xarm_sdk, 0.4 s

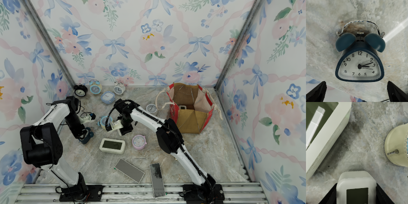R 333 142 43, -4 39 -92, 89 43 14, 53. L 302 386 78, -6 11 -99, -75 -66 -3, 91. Camera -115 -43 877, 63 -1 -78, -1 -100 1
right.set_servo_cartesian([332.5, 142.3, 43.3, 171.3, -21.5, 118.8])
right.set_gripper_position(491)
left.set_servo_cartesian([301.8, 386.4, 78.3, -178.2, 6.9, -48.1])
left.set_gripper_position(843)

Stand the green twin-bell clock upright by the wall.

right.set_servo_cartesian([337.3, 98.8, 143.1, 167.0, -26.1, 108.6])
right.set_gripper_position(342)
left.set_servo_cartesian([296.2, 387.8, 68.2, -179.9, 7.7, -48.5])
left.set_gripper_position(850)
